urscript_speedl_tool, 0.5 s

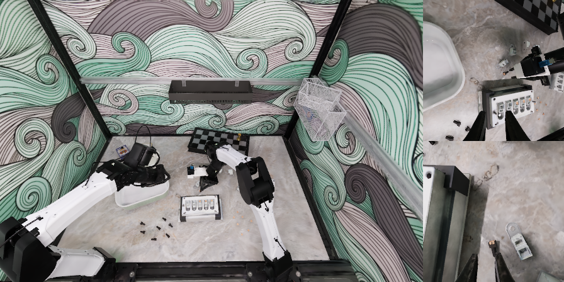R -38 807 472, -47 84 -27, -19 20 96, 19. L -182 656 423, 39 81 44, 90 -44 2, 22. Camera 854, 1 72 69, 100 -1 0

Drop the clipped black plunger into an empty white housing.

speedl(in_tool([-0.016, 0.006, 0.024, -0.03, 0.00, -0.41]), a=5) # right
rq_move(197) # right
speedl(in_tool([0.000, 0.000, 0.000, 0.00, 0.00, -0.01]), a=5) # left
rq_move(193) # left
